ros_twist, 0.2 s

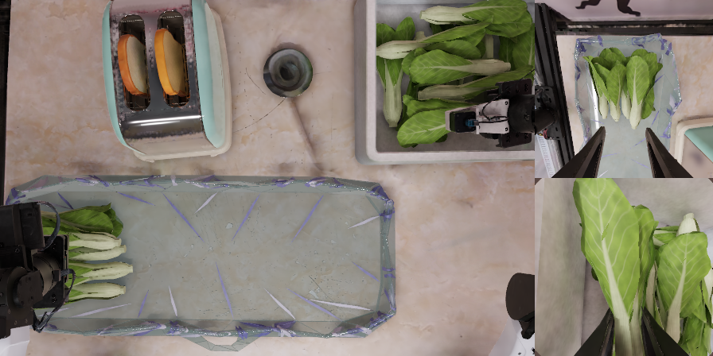R 514 -317 96, 18 42 -89, 96 10 25, 32. L 262 372 168, 1 23 -97, 100 1 1, 55. Camera 366 10 953, 4 3 -100, 0 -100 -3

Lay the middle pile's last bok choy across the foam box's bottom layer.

right_twist: {linear: {x: 0.000, y: -0.003, z: -0.015}, angular: {x: 0.00, y: 0.00, z: 0.00}}
right_gripper: {position: 0.030}
left_twist: {linear: {x: 0.098, y: -0.077, z: -0.151}, angular: {x: 0.42, y: -0.03, z: -0.13}}
left_gripper: {position: 0.051}
